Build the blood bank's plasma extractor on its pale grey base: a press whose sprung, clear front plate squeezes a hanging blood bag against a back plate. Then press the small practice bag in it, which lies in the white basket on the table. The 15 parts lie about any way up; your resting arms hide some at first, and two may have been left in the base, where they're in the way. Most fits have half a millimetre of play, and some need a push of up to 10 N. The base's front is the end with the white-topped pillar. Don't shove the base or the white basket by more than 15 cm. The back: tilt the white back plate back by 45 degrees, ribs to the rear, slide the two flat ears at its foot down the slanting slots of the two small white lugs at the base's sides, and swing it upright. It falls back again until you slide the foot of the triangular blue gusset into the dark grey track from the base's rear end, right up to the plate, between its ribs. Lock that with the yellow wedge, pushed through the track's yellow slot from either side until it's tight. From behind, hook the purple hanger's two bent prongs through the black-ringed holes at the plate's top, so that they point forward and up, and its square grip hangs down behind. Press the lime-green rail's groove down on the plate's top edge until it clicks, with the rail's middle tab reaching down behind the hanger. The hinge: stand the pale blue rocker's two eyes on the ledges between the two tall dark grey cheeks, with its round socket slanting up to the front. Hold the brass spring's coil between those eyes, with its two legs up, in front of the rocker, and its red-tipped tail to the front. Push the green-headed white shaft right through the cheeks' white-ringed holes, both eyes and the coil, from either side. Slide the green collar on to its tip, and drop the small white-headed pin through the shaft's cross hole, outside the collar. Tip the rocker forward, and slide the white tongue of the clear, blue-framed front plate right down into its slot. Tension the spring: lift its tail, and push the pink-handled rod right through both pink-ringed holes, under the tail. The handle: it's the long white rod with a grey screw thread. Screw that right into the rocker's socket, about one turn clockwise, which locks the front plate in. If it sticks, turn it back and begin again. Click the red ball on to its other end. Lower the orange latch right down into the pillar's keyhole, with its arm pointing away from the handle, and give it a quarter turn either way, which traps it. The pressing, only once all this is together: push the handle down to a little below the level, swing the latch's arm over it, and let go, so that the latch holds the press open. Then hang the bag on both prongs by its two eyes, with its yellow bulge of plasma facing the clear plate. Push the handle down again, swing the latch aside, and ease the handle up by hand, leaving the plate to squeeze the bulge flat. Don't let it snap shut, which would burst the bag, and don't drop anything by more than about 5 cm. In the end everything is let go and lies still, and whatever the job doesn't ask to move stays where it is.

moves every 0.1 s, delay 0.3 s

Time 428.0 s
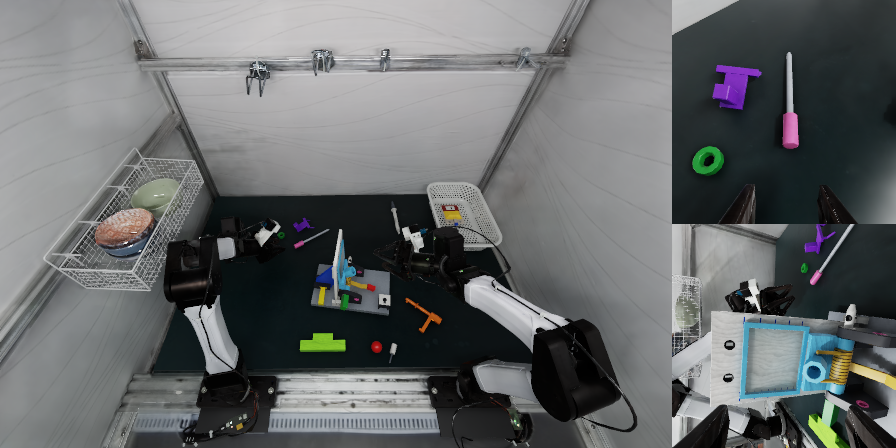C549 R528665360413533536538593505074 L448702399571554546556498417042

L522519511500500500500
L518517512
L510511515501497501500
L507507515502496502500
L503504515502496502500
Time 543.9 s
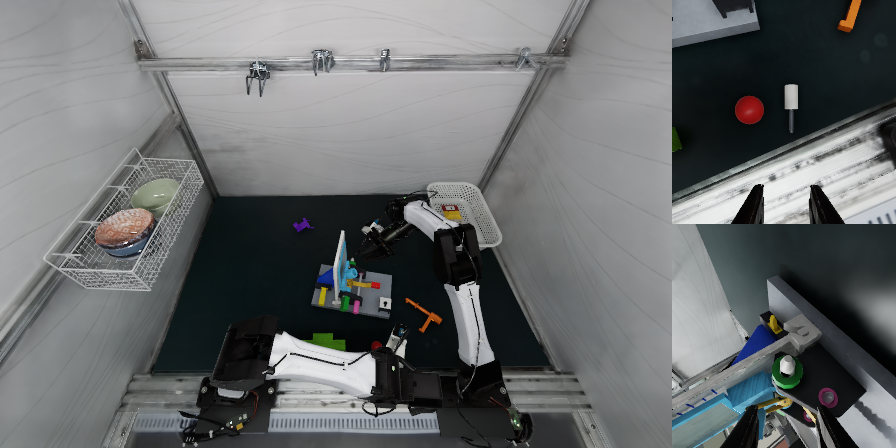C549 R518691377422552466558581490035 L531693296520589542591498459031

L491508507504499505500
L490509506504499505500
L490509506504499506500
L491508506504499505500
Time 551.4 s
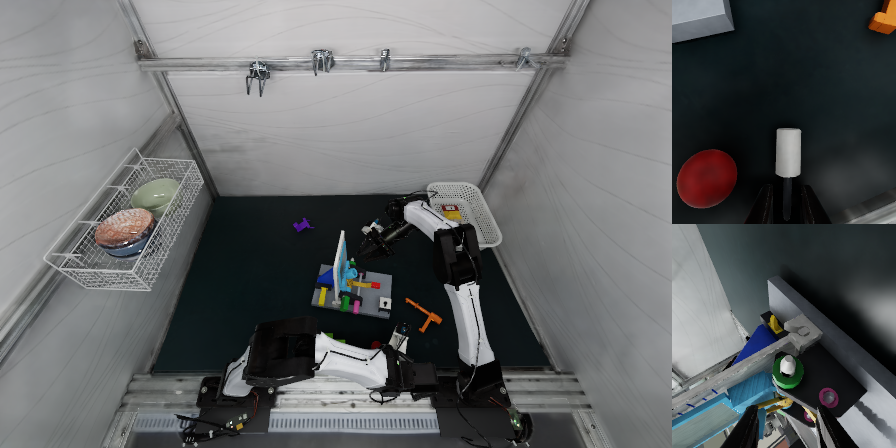C549 R518691377422552466558581490035 L536713305519587546592501460020

L500502500
L500502500
L499502500
L499502500
L499502500
L499502500
L499502499
L499502500
L499502500
hold
L499500500500500501480
L499499500500500501480
L499499499500500501495
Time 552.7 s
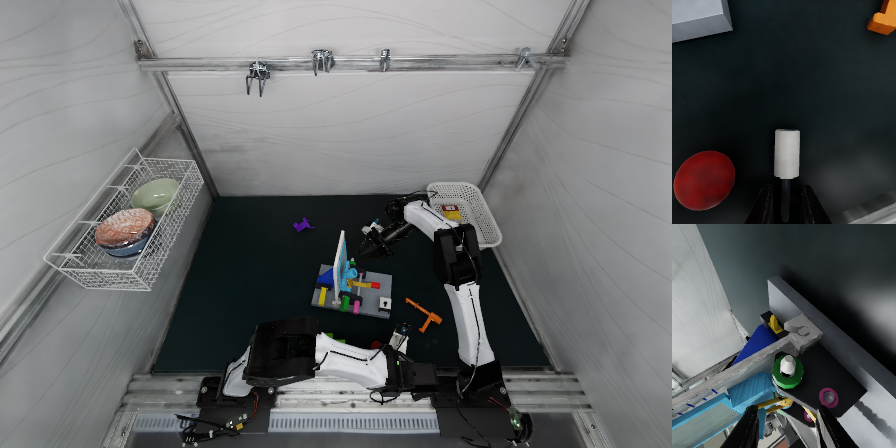C549 R518691377422552466558581490035 L536713305520587546592501460020

L499499499
L499499499
hold
L499499499
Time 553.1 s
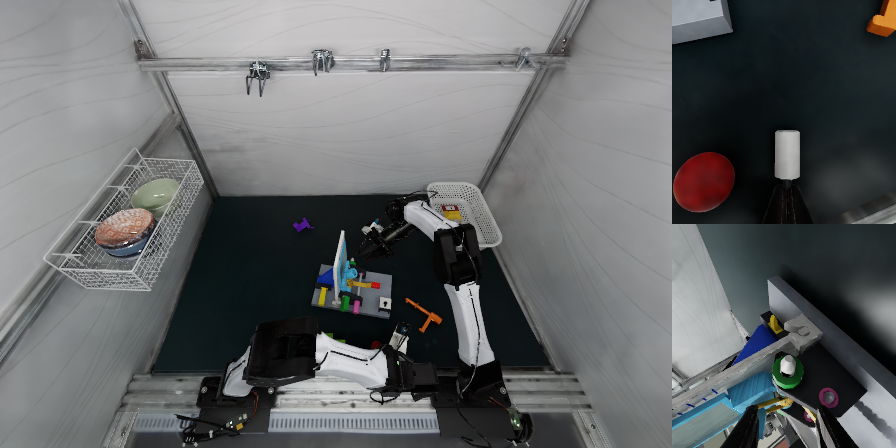C549 R518691377422552466558581490035 L537713305520586546592501460004

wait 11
L500489499
L500480499
L503458509500505498497
L507436519501509495497
L510421537504517491497
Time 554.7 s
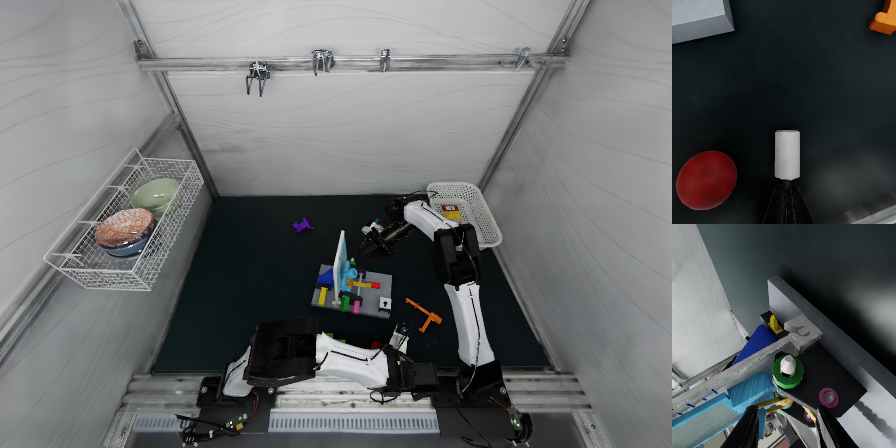C549 R518691377422552466558581490035 L536713305518587546591502460004

L512413550507524487497
L508418557512529487497
L505426556517533489497
L501431553523534491497
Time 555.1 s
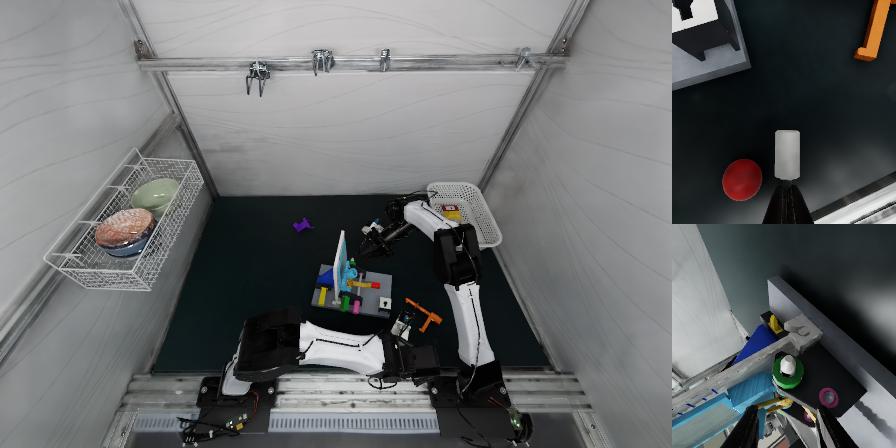C549 R518691377422552466558581490035 L535700311521588543588503452004

L500429551527534490497
L496423550532533490497
L493417550537531490497
R508487504503500502506 L488414546541528491497
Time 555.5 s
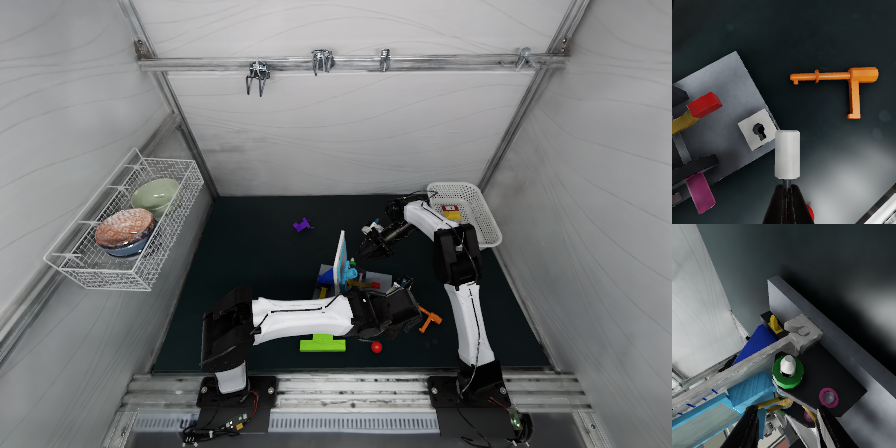C549 R518691377422552466558581490035 L534684328536582544575502434004

R516474508507499503506 L485414543544526493497
R520450508517498507500 L480415538546523495497
R522428509526497510500 L477414535548520497497
R520414501533496512500 L474415528549517499497
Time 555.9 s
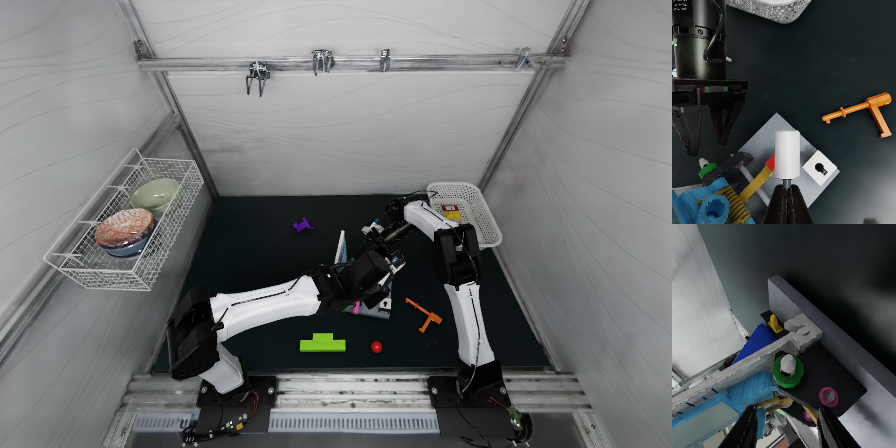C549 R519691377422552465558581491038 L528666346554566552552522418004

R515410495536494513500 L473415524549515500497
R512414488538493512500 L475422517545511500497
R510421484538493511500 L477429512541509500497
R510425480539493511500 L483440505534507499497
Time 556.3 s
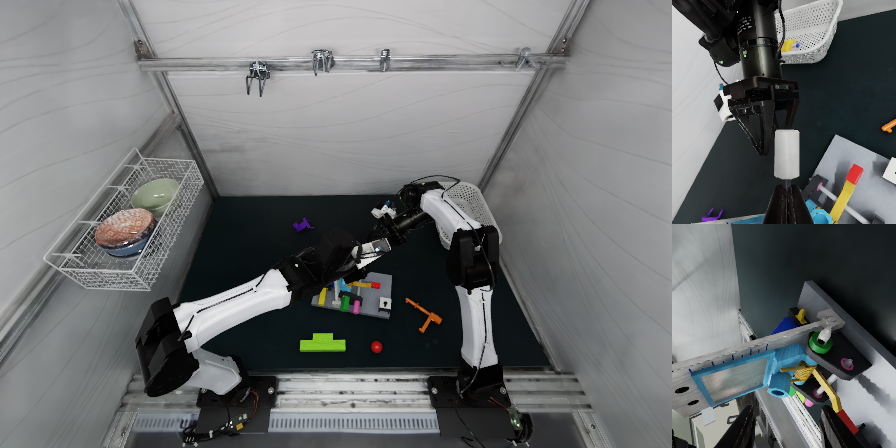C549 R525671379418552477551585513040 L518650358562547562536554424004

R509428476540493510500 L486447502528505498497
R507433473540494510500 L491455500521503495497
R504438472540494509500 L494461498516502494497
R500449476536494507500 L496466497512502493497
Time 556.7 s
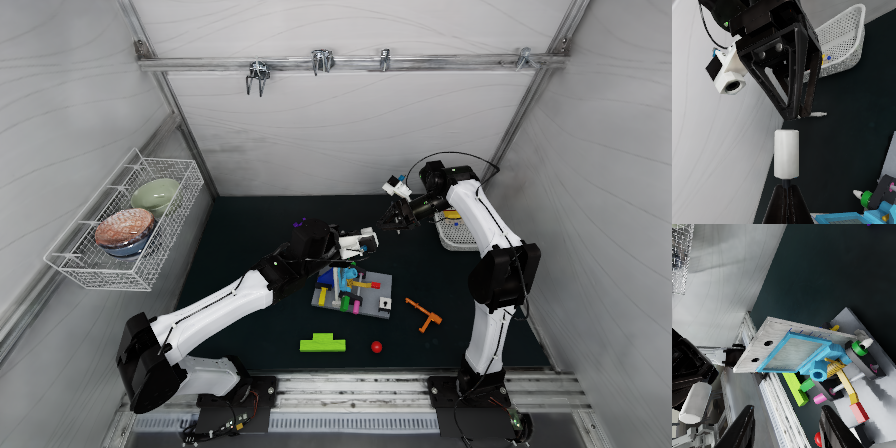C549 R529644372414550492540577549040 L512638363566531569526576440004

R495458481533495506500 L496468497511501492497
R488477492524496505500 L496468497510501491497
R482490498517497503500 L495468498510500491497
R484496506511498502500 L496470498509500492497
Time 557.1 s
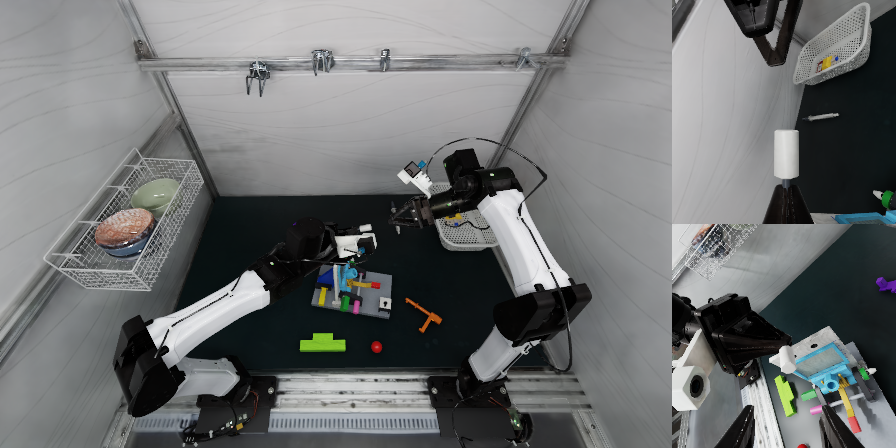C549 R531624361410544506532555577040 L511636363567527569523581446004

R491498511507501501500 L498476499507500493497
R497498512505502500500 L500487500504500496497
R498499510504502500500 L501496501
R498499509504502500500
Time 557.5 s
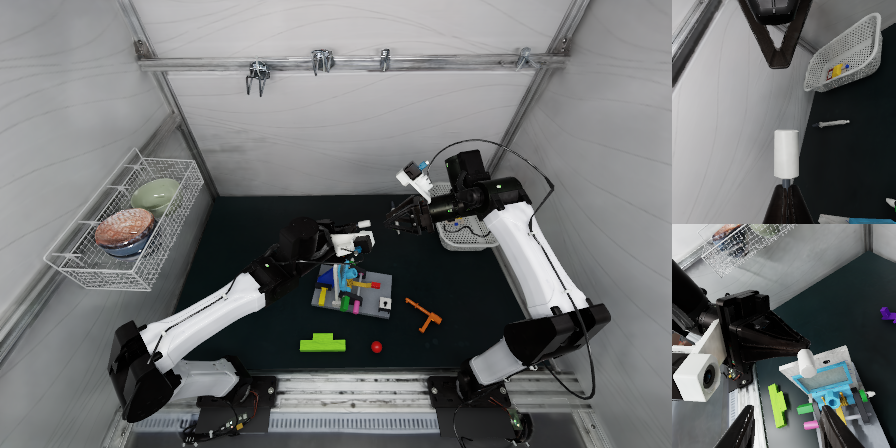C549 R527620356409540507526544586040 L510630363569519570527583451004

R498499509503502500500 L500503501
R499500507502502499500 L500503501
R499500504 L500503501
R499500503 L500503500
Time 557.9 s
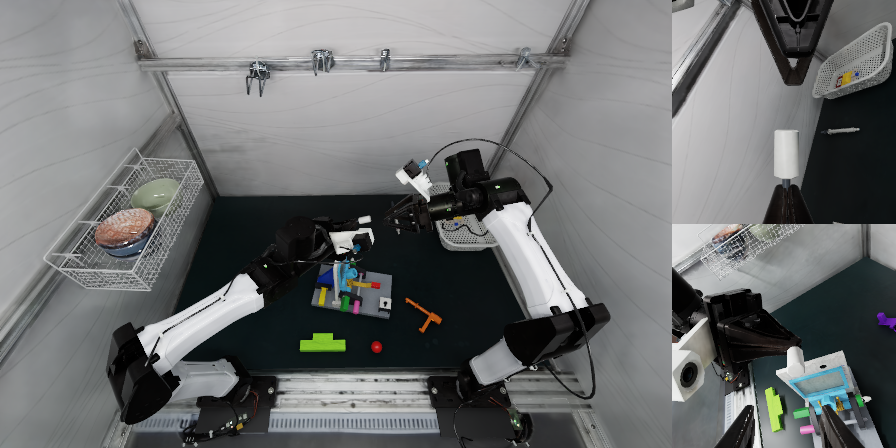C549 R527619358408539509526542587040 L510627363569515571530583453004

L500503500
L500502500
L500503500
L500502500
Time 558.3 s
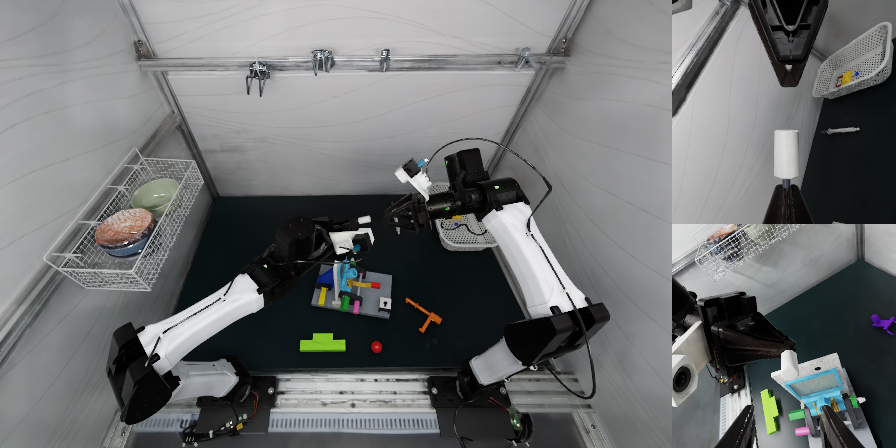C549 R526620359409540511528541587040 L510627363569515571530583453004

L500502500
L500502500
L500502500
R500502500
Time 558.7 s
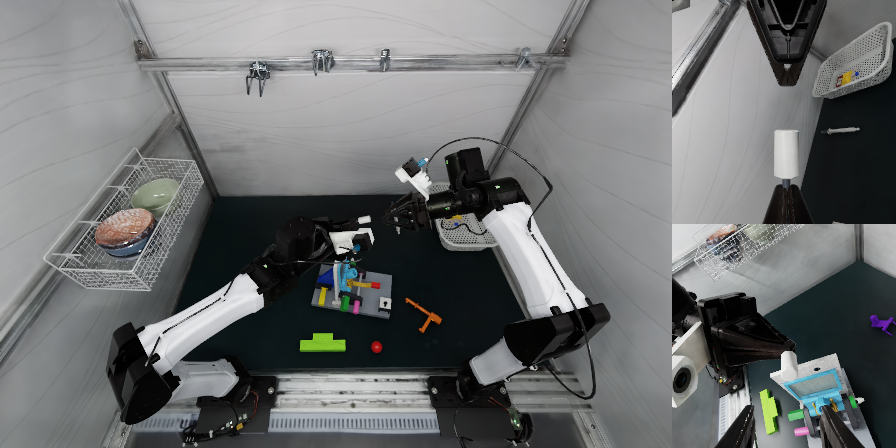C549 R526619359409540511528541587040 L510627363569515571530583453004

hold
hold
hold
hold
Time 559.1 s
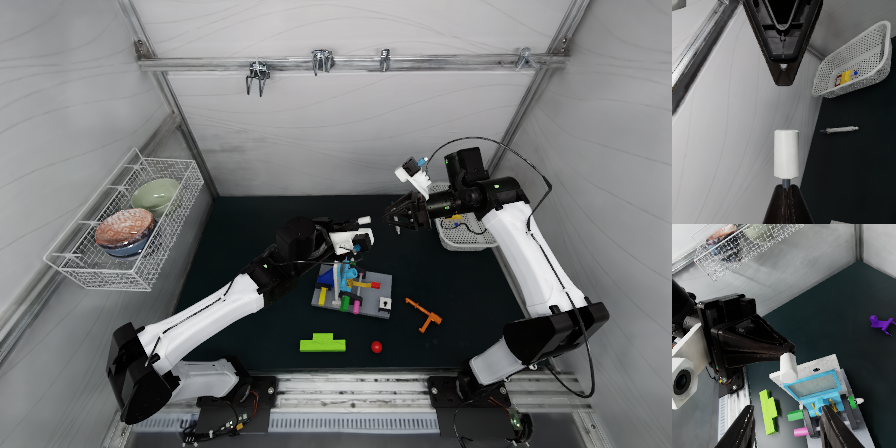C549 R526619359409540511528541587040 L510627363569516570529583453004

R493504500500499501500
R486508502499498502500
R481511503
R481510505
R483507506
R488505507
R490505507
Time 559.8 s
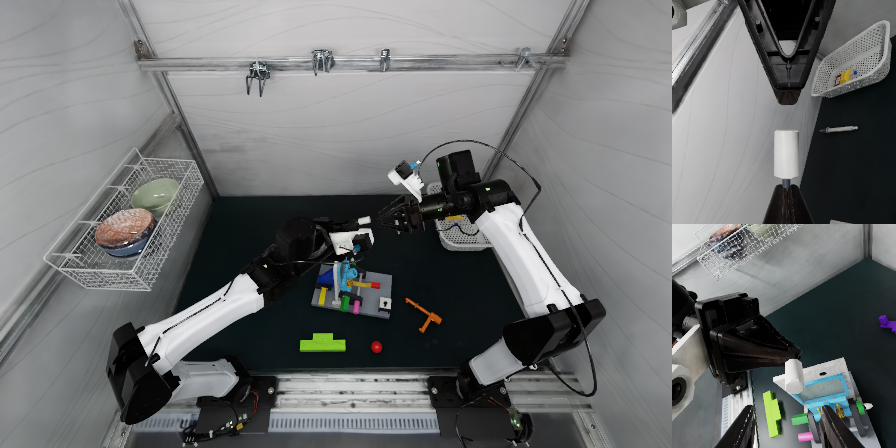C549 R522621359408539508525542587040 L510627363569516570529583453004

R492505506
R492505505
R492506505
R492505505
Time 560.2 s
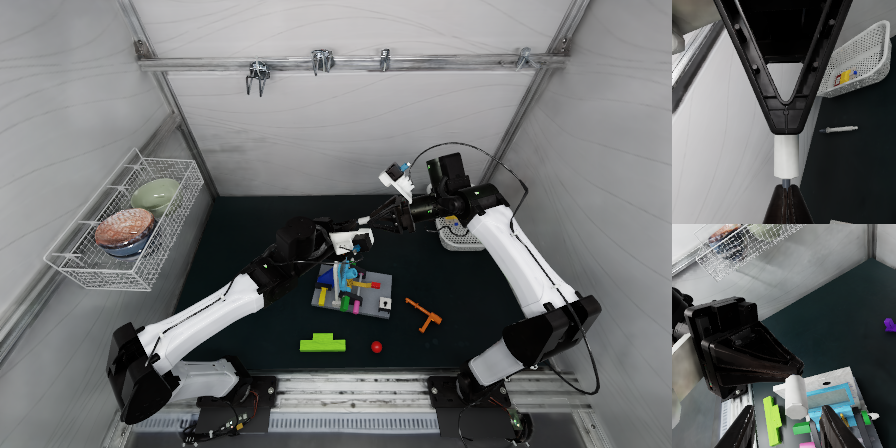C549 R518623359408539507525543587040 L510627363569516570529583453004

R493505504
R496504504
R499504504
R500503504
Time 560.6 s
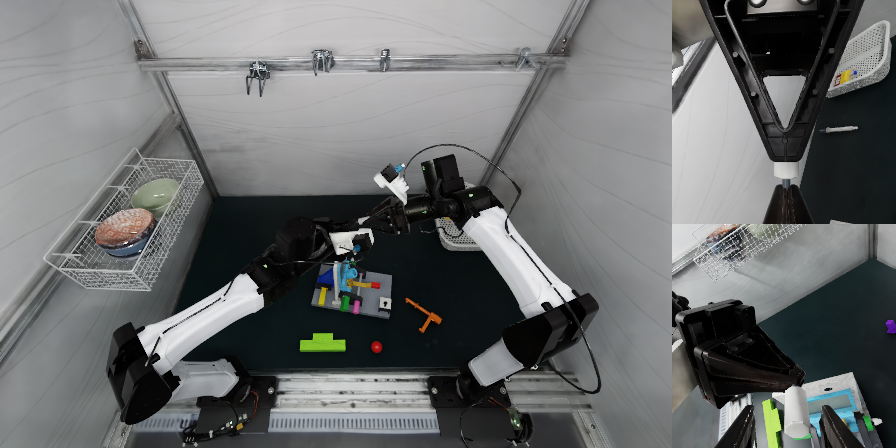C549 R515624360408539507525543587040 L510627363569516570529583453004

R500503504
R500503503
R500502503
hold
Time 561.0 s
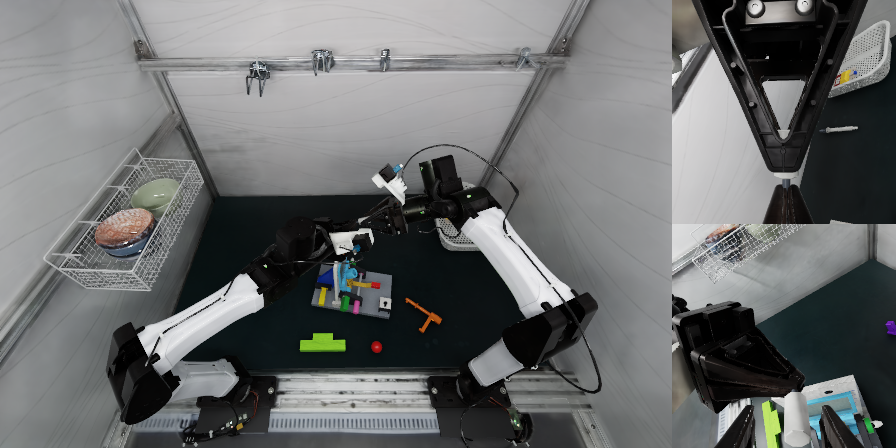C549 R514624360408539508525542587040 L510627363569516570529583453004

hold
hold
hold
hold
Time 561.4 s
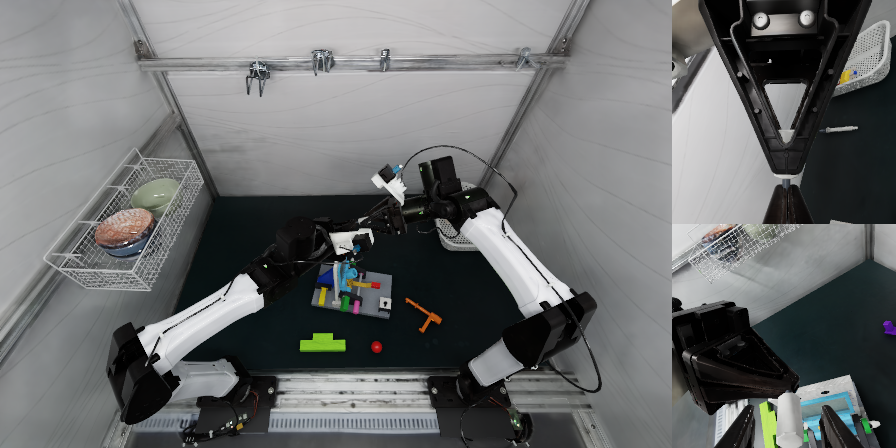C549 R514625361408539509526542587040 L510627363569516570529583453004

R501500499500500500460
R501500499500500500460
R501500499500500500483
R501499499500500500487
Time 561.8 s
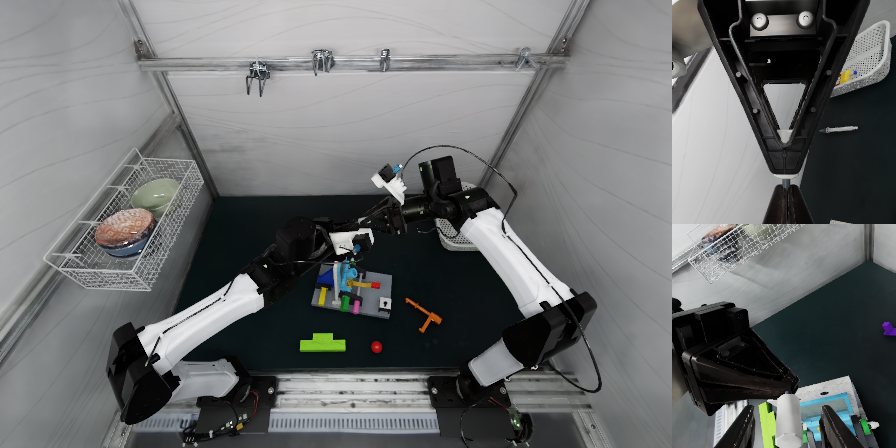C549 R514625361408539509526542587029 L510627363569516570529583453004

R501499499500500500487
R501499499500500500487
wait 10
L500499500500500500516
L500499500500500500516
L500499500500500500512
hold
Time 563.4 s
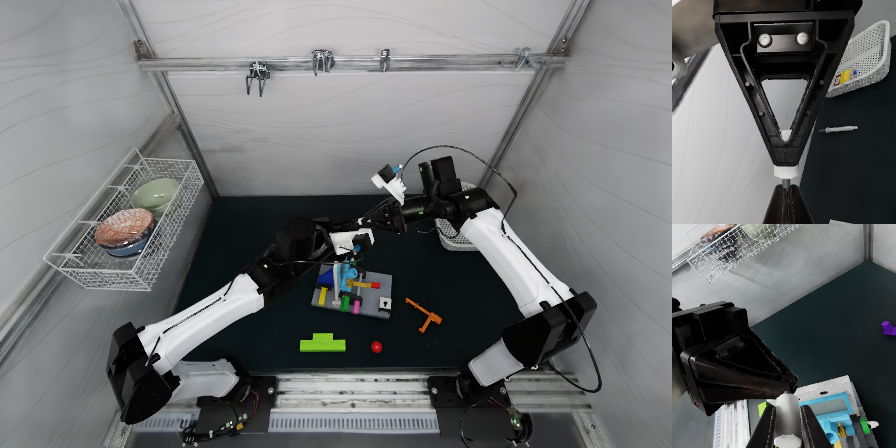C549 R514625361408539509526542587014 L510628363569516570529583452004

hold
hold
L493498493
L487497486
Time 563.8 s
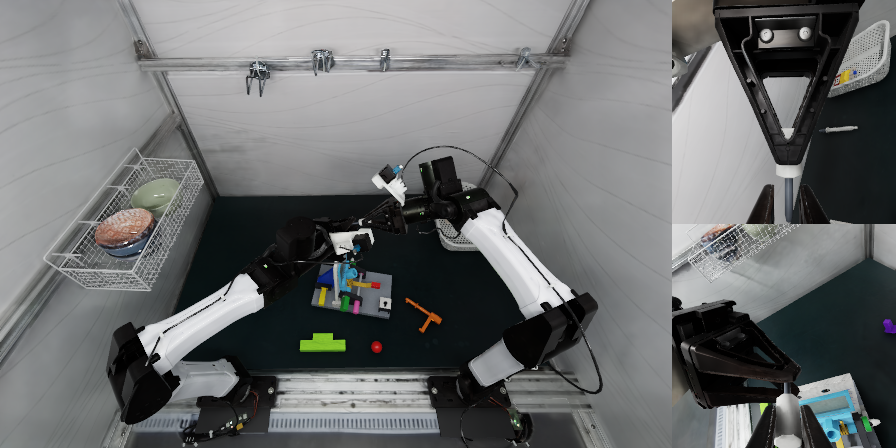C549 R515625360408539509527542587014 L510628363569516570529583452018

L482496480
L480496478
L483500481
L490506487
L492510490498500502500
L493510490498500502500
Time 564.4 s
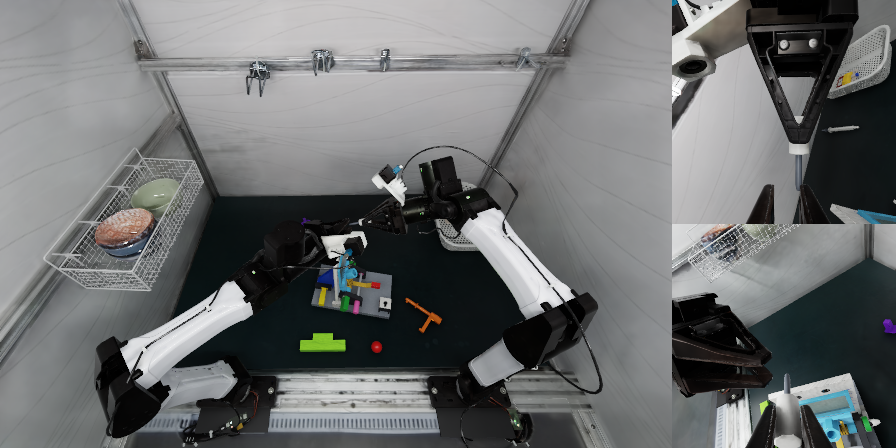C549 R515625360408539509527542587014 L505624358569513571531583454018

L491507489
L491504489
L491503489
L491505490
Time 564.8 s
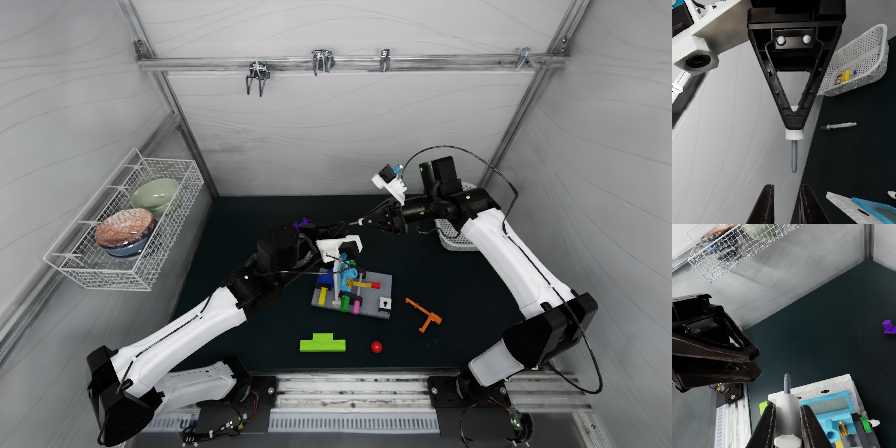C549 R515625361408539509527542587014 L503625356569514571530583454018

L493507491
L495507493
L497508495498501502500
L498508496
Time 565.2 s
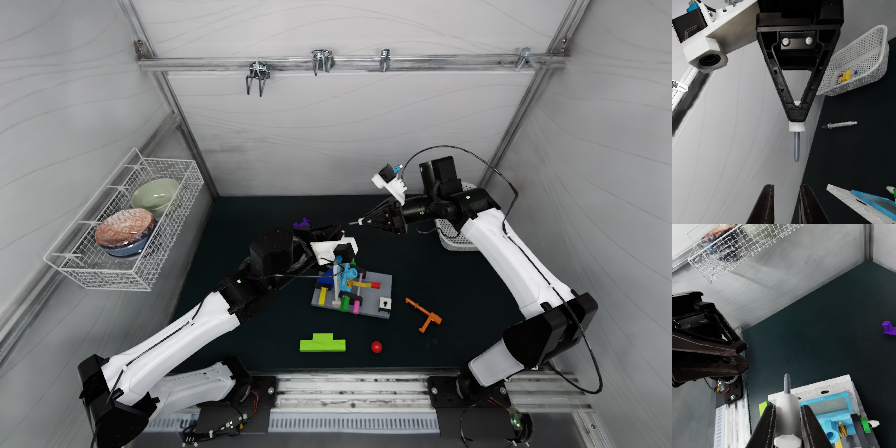C549 R514625361408539509526542587014 L500623354569514571531583454018

L498507496
L499506495
L499505496
L499503497
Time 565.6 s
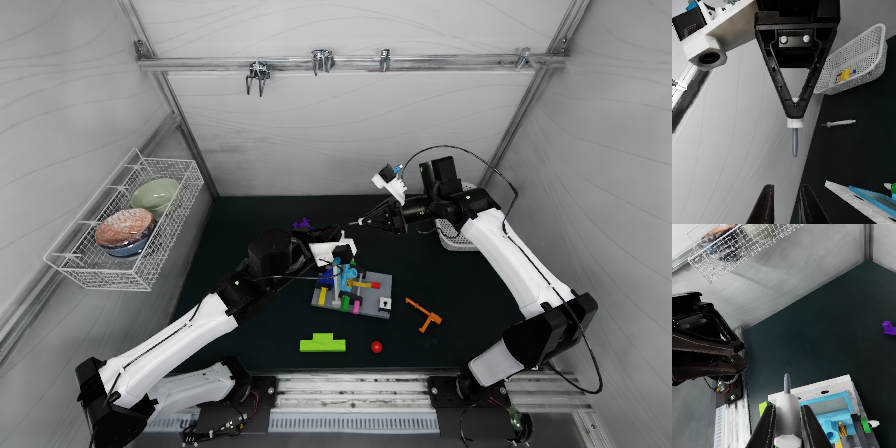C549 R514625361408539509526542587014 L500624354569514571530583454018

L499502499
hold
hold
hold
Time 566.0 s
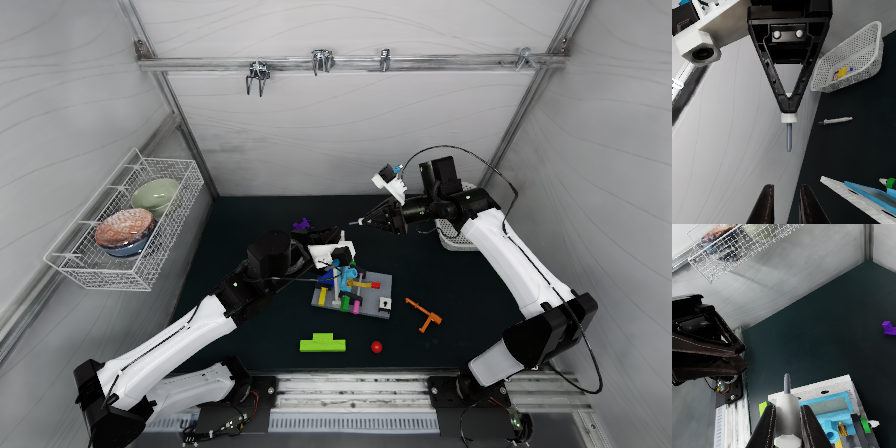C549 R514625361408539509526542587014 L499625353569516571530583453018

hold
R503508495494503498490
R506516490489507495490
R511530487480512491490
R515540484473517487490
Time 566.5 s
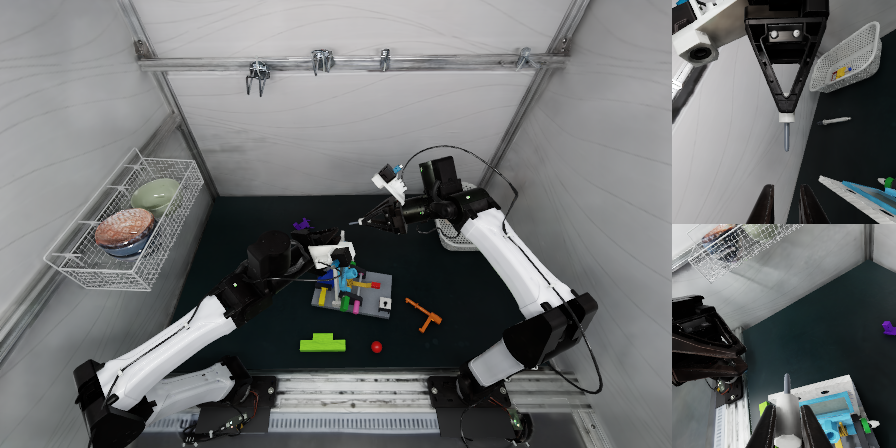C549 R514625361408539509526542587014 L499625353569516571529583453018

R516545487469520484490
R516550491467523482490
R515552498467524481490
R515554501467525480490
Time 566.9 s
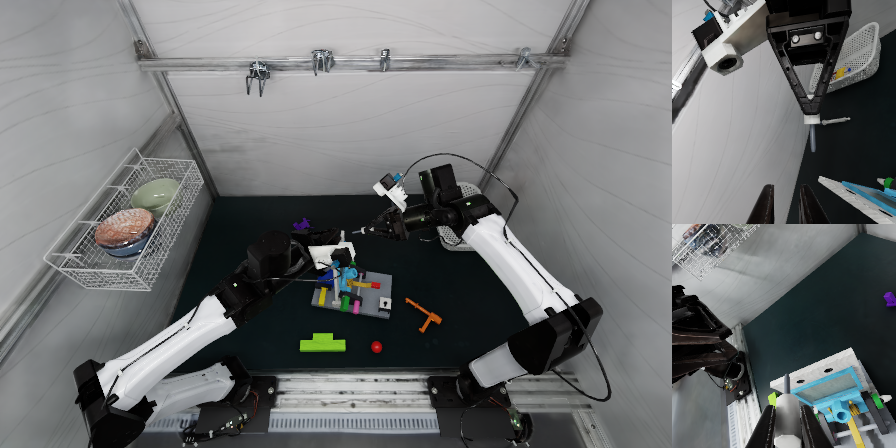C549 R517632358412546510536553576014 L499625352569516570529583452018

R512555508468526479490
R511560514467527478490
R508563521468527476490
R507559527471528476490
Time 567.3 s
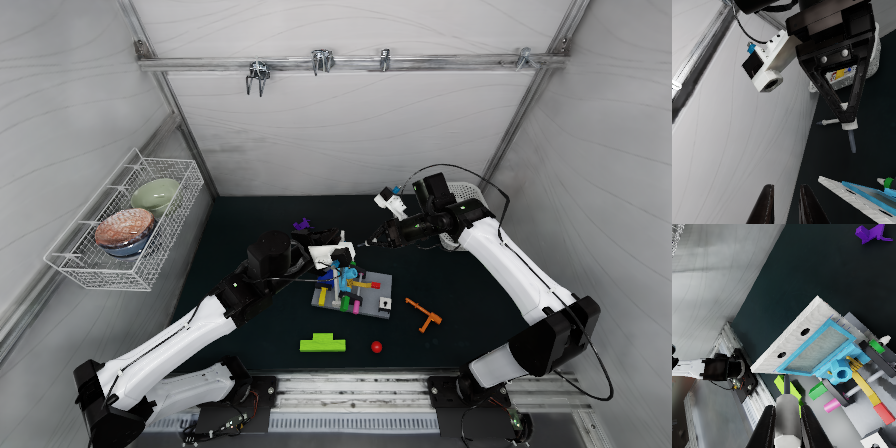C549 R519641357420558511554564554014 L499625352569516570529583452018

R503558531475527477490
R501560532477526477490
R500556526482522480490
R500550519486518483490
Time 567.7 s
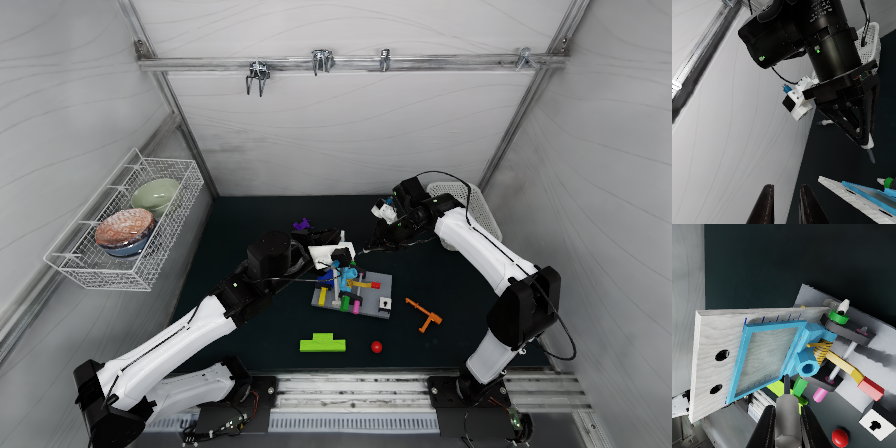C549 R520661365437577506577562514014 L499625352569516570529583452018

R502536508491512488490
R502523505496508491490
R503513503498506494490
R503509502499504495490
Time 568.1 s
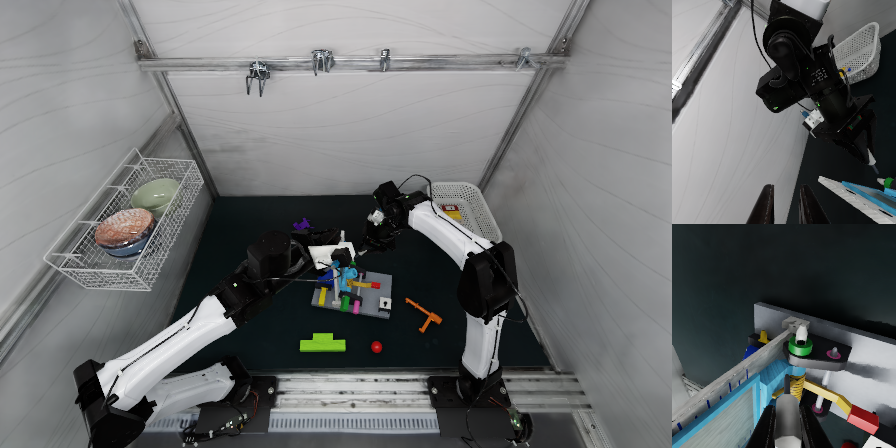C549 R518676373449586502586551490014 L499625352569516570529583452018

R504508501499503495490
R504509500499502495490
R504509499499502495490
R504509499499502495490
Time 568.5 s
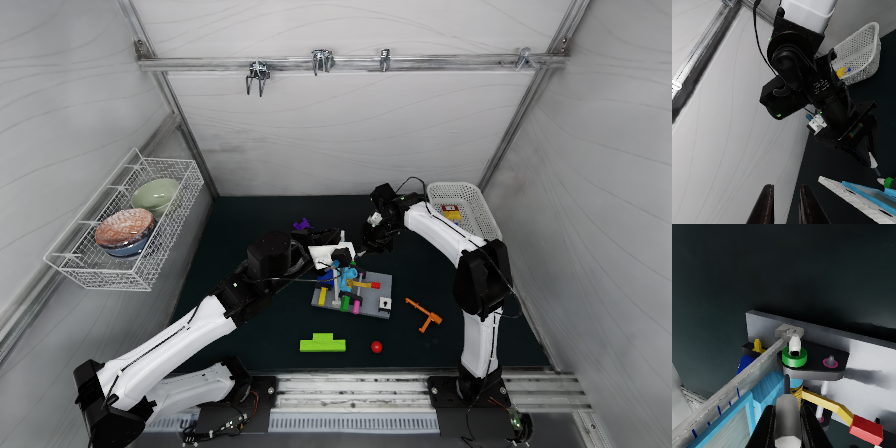C549 R517680375452588502586548484014 L499625352569516570529583452018

R503508499498502496490
R503506499498501497490
R503504498
R502501498
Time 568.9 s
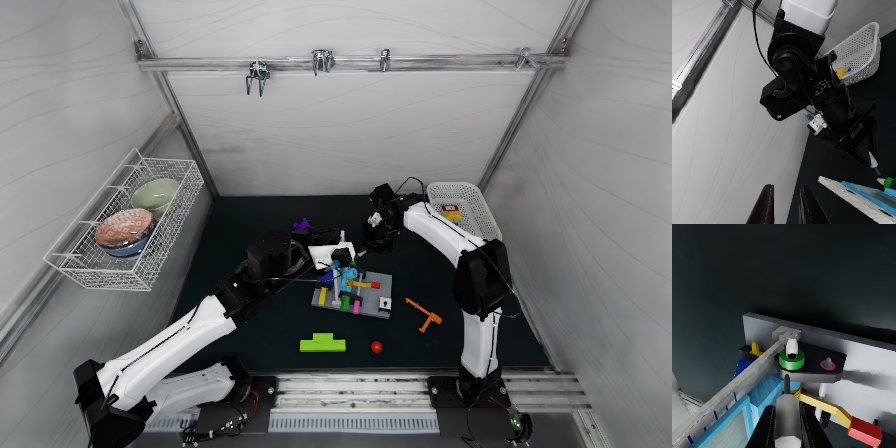C549 R518681375454589502587546483014 L499625352569516570529583452018

R501498498
R501498498
R500498499
R500498500
